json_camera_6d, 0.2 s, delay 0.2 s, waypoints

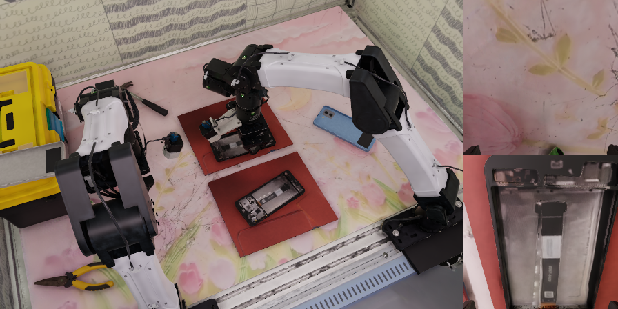R 39 -46 957, 1 53 85, -33 -80 50, 90. L -213 48 859, 2 55 84, 37 77 -51, 90. Camera 837, 0 -52 -86
{"right": {"position": [0.039, -0.046, 0.957], "rotation": [-0.943, 0.287, -0.167, -0.332, -0.799, 0.501], "gripper": 0.090}, "left": {"position": [-0.213, 0.048, 0.859], "rotation": [0.928, -0.322, 0.189, 0.373, 0.773, -0.513], "gripper": 0.090}}

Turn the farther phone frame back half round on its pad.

{"right": {"position": [0.037, -0.046, 0.956], "rotation": [-0.946, 0.277, -0.167, -0.324, -0.802, 0.502], "gripper": 0.091}, "left": {"position": [-0.216, 0.046, 0.848], "rotation": [0.926, -0.316, 0.207, 0.378, 0.785, -0.491], "gripper": 0.091}}
